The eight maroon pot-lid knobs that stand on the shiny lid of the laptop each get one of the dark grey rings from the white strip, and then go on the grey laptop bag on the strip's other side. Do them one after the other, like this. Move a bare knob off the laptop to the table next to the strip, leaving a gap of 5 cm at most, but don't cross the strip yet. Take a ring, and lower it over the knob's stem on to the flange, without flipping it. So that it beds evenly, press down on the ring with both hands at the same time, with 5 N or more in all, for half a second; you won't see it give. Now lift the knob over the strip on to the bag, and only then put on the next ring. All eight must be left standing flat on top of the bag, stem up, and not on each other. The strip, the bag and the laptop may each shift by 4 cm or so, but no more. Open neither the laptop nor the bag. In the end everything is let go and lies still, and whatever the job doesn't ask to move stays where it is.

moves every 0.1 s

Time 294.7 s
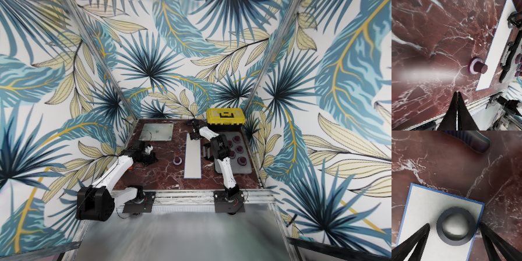C552 R506719403490593536597501526087 L434697333545587522584451523000

hold
hold
hold
R500500501500500500476
R500501501500500500476
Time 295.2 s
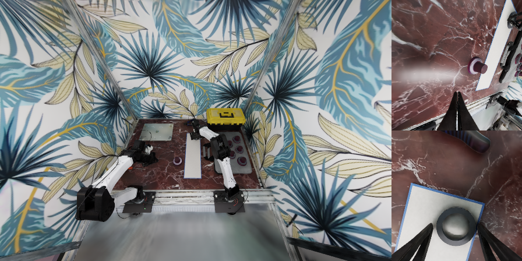C552 R506719403490593536597500526071 L434697333545587522584451522000

R501502500500500499460
R501503498499500499460
R500488500500500500460
R500473501501500500460
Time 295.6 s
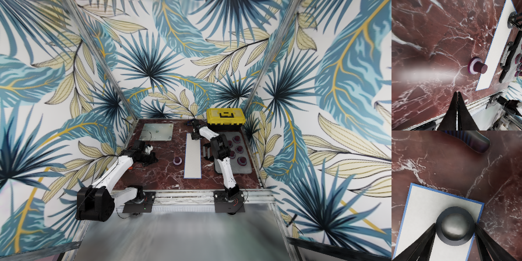C552 R506718403490593536597500526065 L434697333545587522584451522000

R499464502502500501460
R495458494503501501490
R492455485503502500490
R488460473502502500490
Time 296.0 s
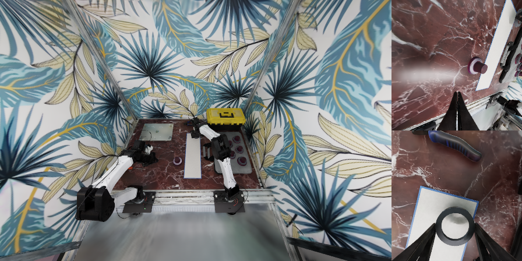C552 R505711403490593536597501525065 L434697333545587522584451522000

R482467464501502499490
R478476459501501500490
R478483460502502500490
R480485462502503500490
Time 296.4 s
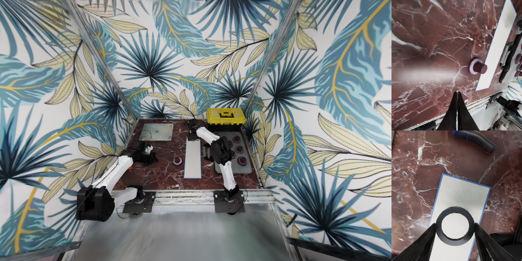C552 R497706390489593535596501527065 L434697334545587523584451522000

R480482466504503500490
R479480466504503501490
R481480464504503500490
R482482463503504500490
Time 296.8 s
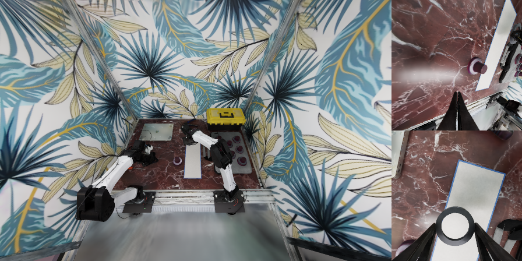C552 R489704379489593535596501527065 L434697334545587523584451522000

R484483462503504499490
R485485462502504499490
R486485462502504499490
R486485462502504499490
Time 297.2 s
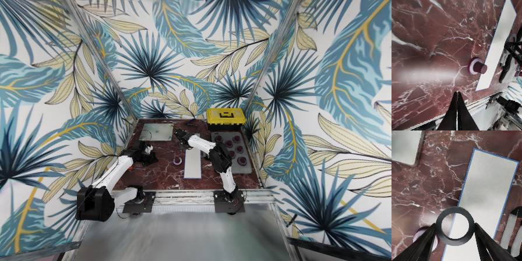C552 R481703367489593535596501527065 L434697334545587523584451522000

R487486462502504499490
R487487462502504499490
R487487462503504499490
R485488464503504499490 L501505499
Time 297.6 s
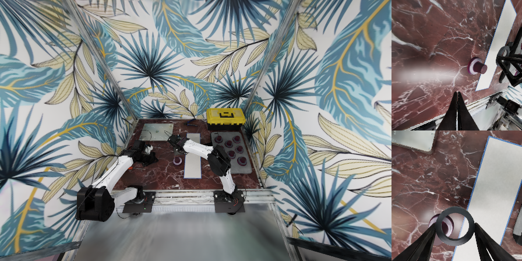C552 R473702355489593535596501527065 L434697334545587523584451522000

R484488467503504500490 L501508499499499501500
R490488478503504500490 L501509498
R492490483503503500490 L502510498
R494491487503503499490 L502510498
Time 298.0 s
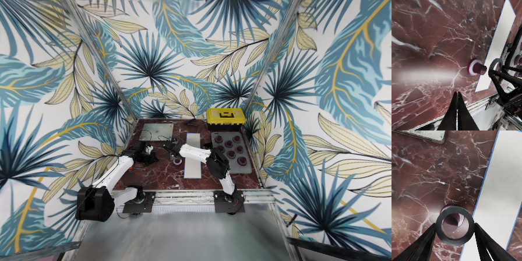C552 R468701347489593535596502526065 L434697334545586524583450523000

R493494486503502499490 L502510499
R494495488503502498490 L500510499
R499502493503502498490 L500509499
R503506498502502497490 L500509498
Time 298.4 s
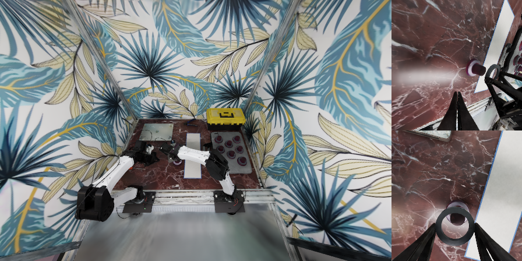C552 R465700343488593536597503526065 L435698335545586524583450523000

R505509500502501497490 L500508498498500501500
R505512500502501497490 L500508498
R506514500502501497490 L500508499
R506512500502501497490 L500508498
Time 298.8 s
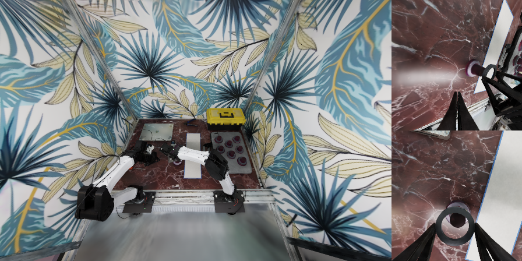C552 R465702343488593536597503526065 L436698335545586525583449523000

R505511500501500497490 L500508497
R505510501501500497490 L500508496
R505509501501500497490 L500508496
R506508500501500497490 L499508496
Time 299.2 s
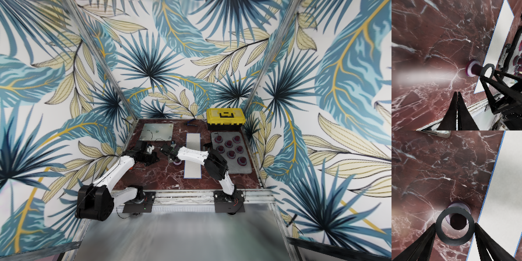C552 R465704343488593536597503526065 L436698335546586524583449523000

R506506499501500497490 L499507496
R506506499501500497490 L499505498
R506505499501500497490 L499502499
R507505499501500497490
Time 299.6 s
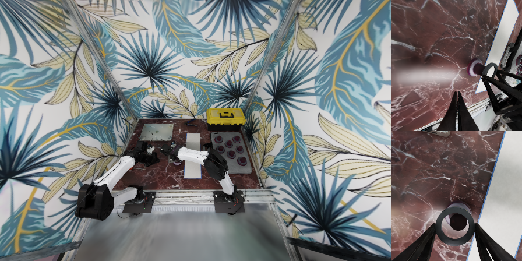C552 R465704343488593536597502526065 L436700334545586523584450523000

R506504500501500497490
R504502501
R502499501
hold
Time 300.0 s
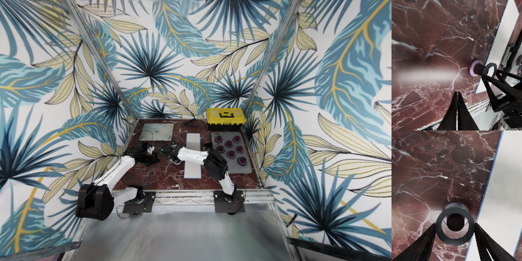C552 R466705343490593536597500525065 L436700334545587523584451524000

hold
hold
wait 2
R501505499499500498490 L500501500
R502510498498500497490 L500502500
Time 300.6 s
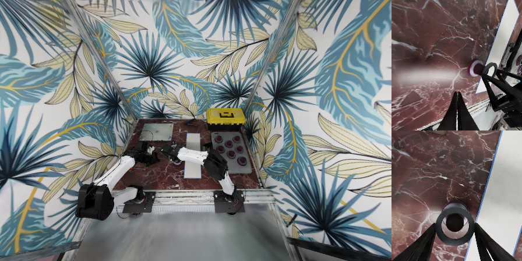C552 R467706343491593537597500526065 L436700334545587523584451524000

R502516498498500496490 L500502500
R501520499497500496490 L501503500
R499521500499500499490 L501503501
R496522501500500502490 L501503502
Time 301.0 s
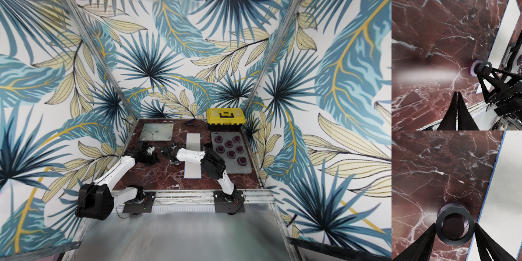C552 R468711343494594535597497526065 L436700334545587523584451524000

R496520502501500503490 L501502502
R496518502501500503490 L501502502
R497515502500500502504 L501502501
R498512501 L501503501
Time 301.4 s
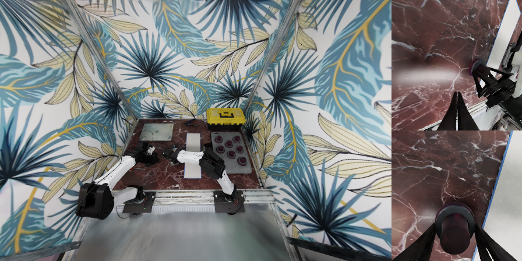C552 R467716343493593536597498526065 L436701334545587523584451524000

R499506501499500501514 L502503501
R501503499499500500511 L502503502
R500488500499500500512 L501502502
R498472500500500502505 L501502502
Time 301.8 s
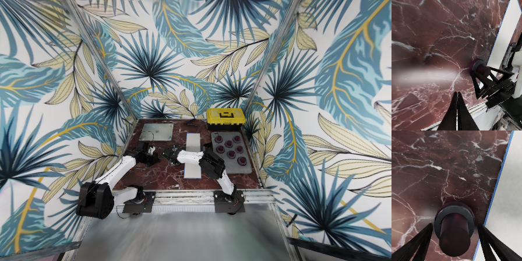C552 R468717342493593535596497526079 L436701335545587522584451524000

R497464502 L500502501
R493454502501500505500 L501502501
R491447501501500507500 L501502501
R492454500497498513482 L501503502
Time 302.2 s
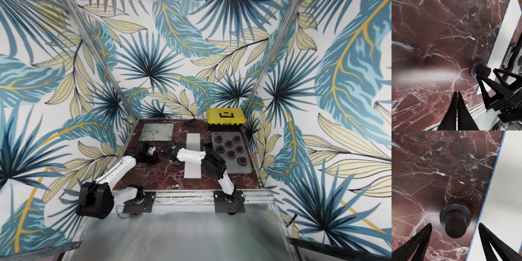C552 R467708343492593536596499526076 L437702335545587523584451524000

R494463499492497518482 L501503502
R500475499489496521463 L501502502
R505483501488496523472 L501501503
R507488502488495524460 L506502506502499500500
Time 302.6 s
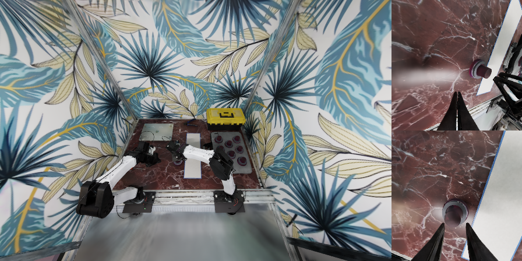C552 R471704344478594527595515526029 L437702335545587522584451524000

R504488502488494526473 L511504508
R501487503489494527478 L522504513503498500500
R499487504490494528491 L529503518504498500500
R495491501491494527500 L534502521505497499500
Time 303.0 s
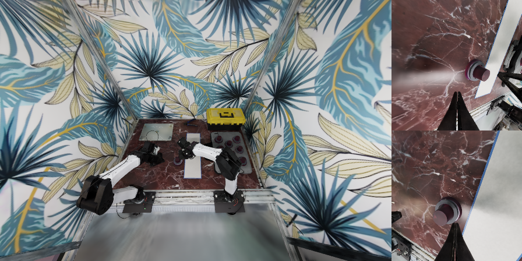C552 R478706346462591515591534523000 L445705336545587521585451522000

R492495498492494526500 L536500524506496498500
R487505495493496518500 L534499525506496498500
R484512493495498511500 L532499524505496498500
R475503499499499508500 L529499523505496498500
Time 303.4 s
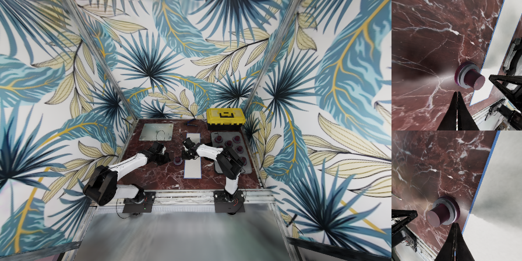C552 R478711345452587509587545521000 L455709339544587521585451521000

R472499502500500507500 L526500520504497498500
R472496500500499506500 L521499517504497498500
R473491503501499507500 L518498516504497498500
R480494502501500506500 L511502511503498498500
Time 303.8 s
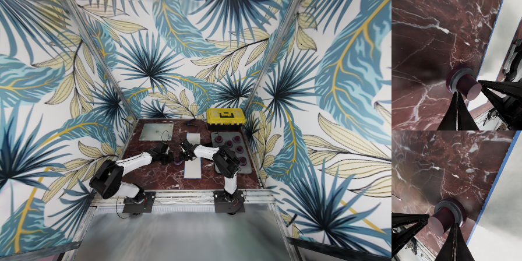C552 R474713344451587508586546522000 L461711341544587521584451522000

R487498500500500505500 L506506507502498499500
R490501498499500504500 L503507504
R492505497498500503500 L501509502
R494508496498500503500 L501509502
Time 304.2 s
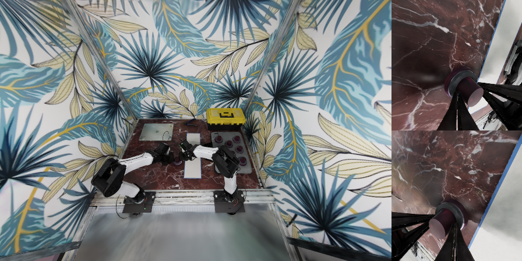C552 R473714344451586509586547522000 L461714341544587522584451523000

R494508496498500503500 L501507504
R494508496498499503500 L502507504
R494510496498499503500 L502509504
R494511496498499503500 L502510504
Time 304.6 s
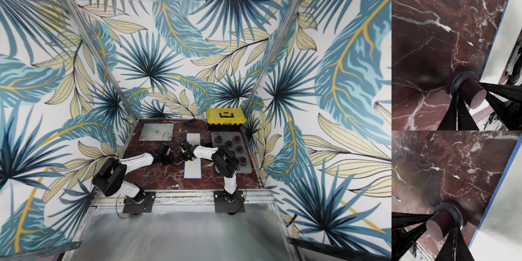C552 R473715344450586509586547522000 L461714341544587522584451523000

R495512497498499503500 L501512504
R496514497497498503500 L501514503501500500500
R496514497497499503500 L501513503
R495513497498498503500 L501513503
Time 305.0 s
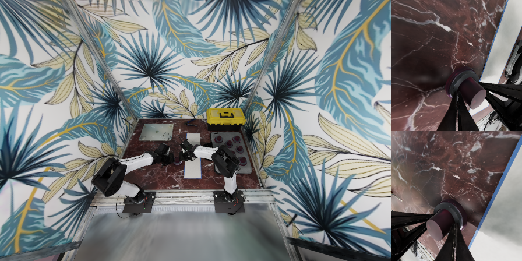C552 R473715344449586508585549521000 L461714341545587523584451523000

R495513497498498502500 L501513503
R495513497 L501513503
R495513497 L501513503
R495513497 L501513503
R496513497 L501513503
R495513497 L501513503
R495513497 L501513503
R495513497 L501513503
R495513497 L501513503
R495513497 L501513503
R495513497 L501513503
R496513497 L501513503
R495513497 L501513503
R501493501 L498494501501501499500
R506472505499498502500 L495475498501502498500
R509460507500499501500 L492471497
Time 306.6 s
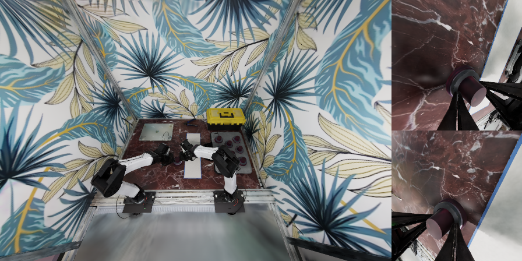C552 R474714344450586507585547522000 L461713340545587522584451523000

R511448509 L491469498502502498500
R505449509507502497514 L488469499502502498500
R502458506512503491512 L484472496
R500480502512503485537 L481470495
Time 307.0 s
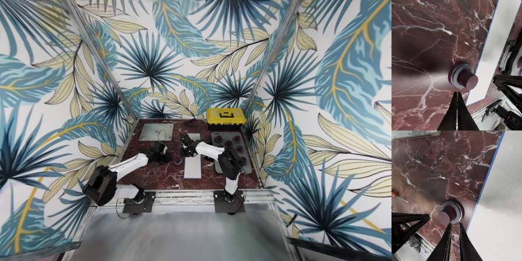C552 R477703347456588514588541523019 L456705339545586523584450523000

R495495497510503482528 L480469496501503499500
R492498498510504482540 L478471497501503499500
R490501500510505482527 L477473497501503499500
R490502500511506483530 L476475497501504499500
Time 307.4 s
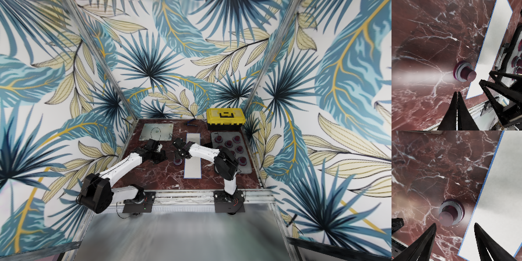C552 R473703345473593524594521527069 L449698339545586524584450523000

R490501500512506483517 L476476498502504498500
R489503501512505485508 L474477500503504499500
R487505500512505486500 L472478502503504500500
R490513499508504491500 L469483501507504507500
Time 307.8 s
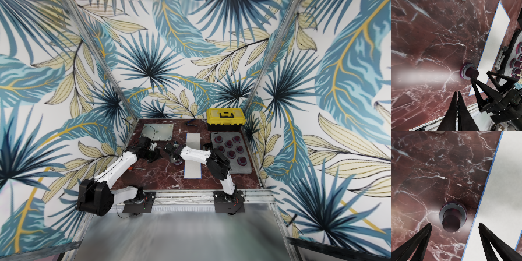C552 R468706344488593535596502527081 L439694340544587525584451524000

R493518499504503496500 L467489499512504514500
R496517500502503499500 L468488499517505518500
R496515501501503501500 L466487502519504521500
R496512500 L467487505520503521523
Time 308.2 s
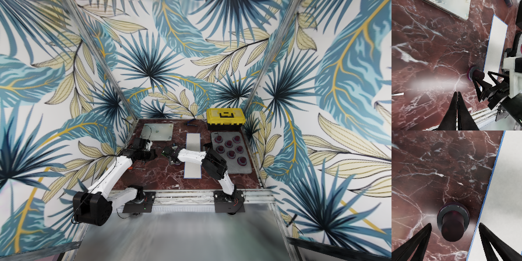C552 R468711344492592538596498526081 L431690340532587537591461513003

R496510500 L468489507519502521523
R496506499 L476492507515501516516
R496504499499501502483 L479490508516502516525
R496504498498500502483 L480489509517502517524
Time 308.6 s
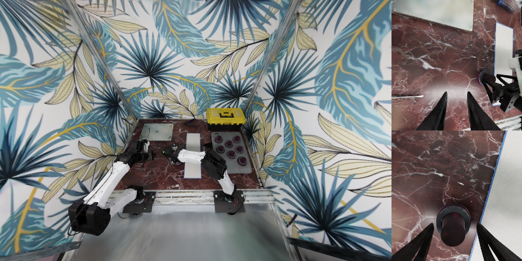C552 R468713344491592538597498526069 L425688340519585548596474507039

R497504498498500501490 L485490507515502514513
R497504498 L486488508516501514524
R497504498 L488489509516501514524
R497504498 L488489508515501513513
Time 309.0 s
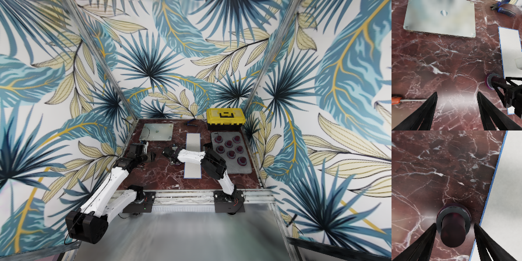C552 R468713344492592538596498526064 L421687340510581558599486503068

R497503498 L490492507514501512525
R497501498 L492495507512501512524
R497499499 L494499505510502511513
R498499500 L495497506509501509500
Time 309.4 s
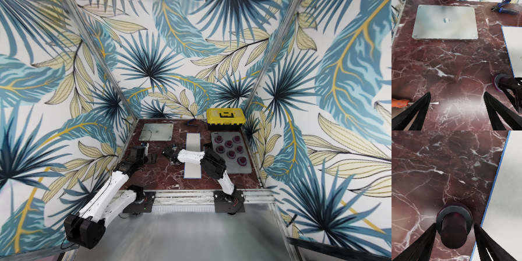C552 R467714343491593536596499527064 L420689339503577563600496499092

R498498500 L495493507508500506500
R498498501 L496491507507500504500
R499498501 L497491507506499502500
R499498501 L498492506505500501500
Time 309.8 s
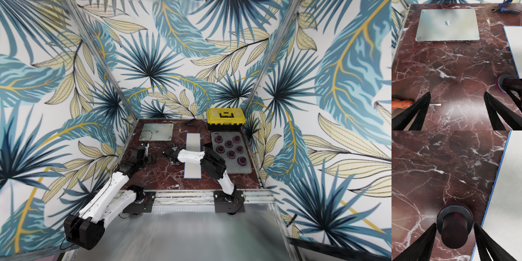C552 R467714343491593536596499526064 L419689340501576565600499499092

R499498501 L498492505505500501500
R499498501 L499494504504500501500
R499498501 L499496503
R499498501 L499499501
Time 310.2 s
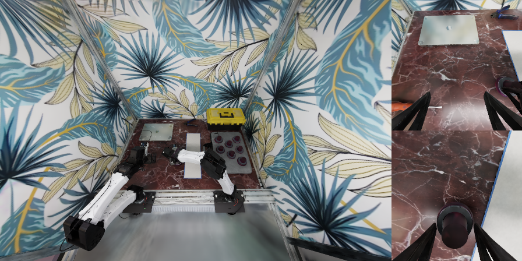C552 R467714343491593536597499526064 L419687341500573568600500499092

hold
hold
hold
hold
R500500500500500500475
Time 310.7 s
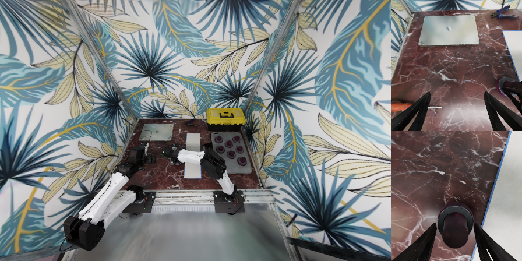C552 R467714343491593536597499526058 L419687341500573568600501499092

R500501500500500500475
R502502499500500500460
R503502499500500499460
R502487499500500500460
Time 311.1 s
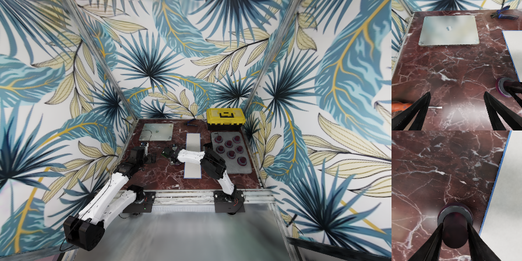C552 R467714343491593536597499526040 L419687341500573568600501499092

R501472500501500501460
R500463500501500502460
R507454502502502503490
R517448502502504504490
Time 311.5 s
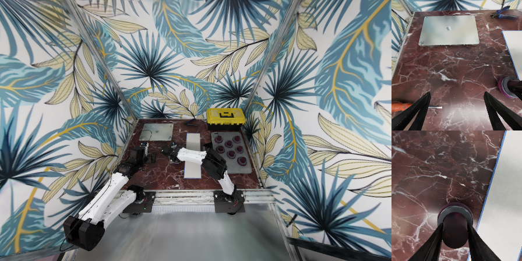C552 R467707344490593536597500526040 L419687341500573568600501499092

R522450502502505503490
R532464500502504503490
R542481500501504501490
R548494497
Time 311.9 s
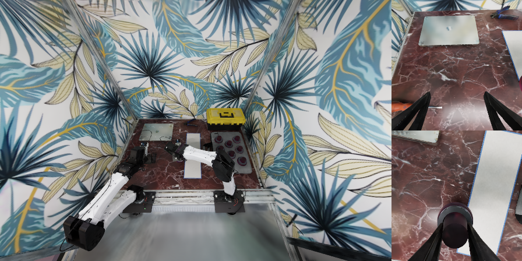C552 R476698343490592538598502521040 L419687341500573568600501499092

R547498497501502500490
R543496498501501501490
R542494498502501502490
R542492499502501502490
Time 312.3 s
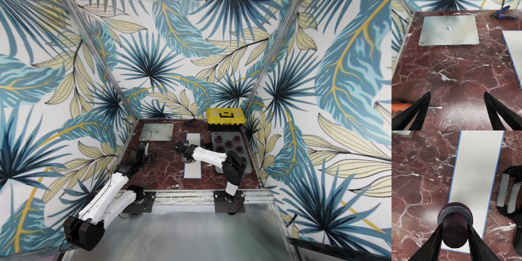C552 R491698342493593537599501517040 L419687341500573568600501499092

R543494498502501502490
R543496498502501501490
R543497497501501501490
R543498497
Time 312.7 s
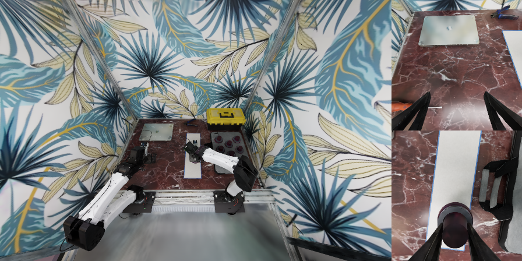C552 R505698342494592538599501512040 L419687341500573568600501499092

R542498496501500501490
R543499495
R543500495501499500490
R543501495500499500490
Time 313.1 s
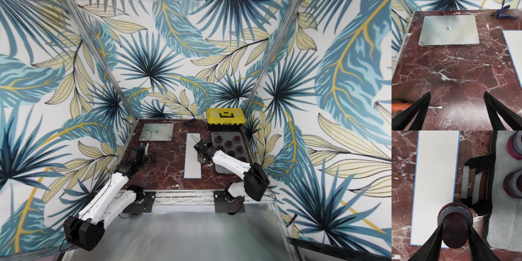C552 R520697342495592538600502508040 L419687341500573568600501499092

R542501494500499499490
R542502492499498499490
R543503490499498499490
R544504490498498499490
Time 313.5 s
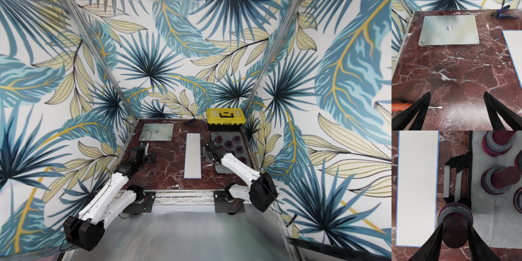C552 R534697341497592539600502504040 L419687341500573568600501499092

R544504490498498499490
R539504490499497499490
R538504492500496499490
R538505493500496499490
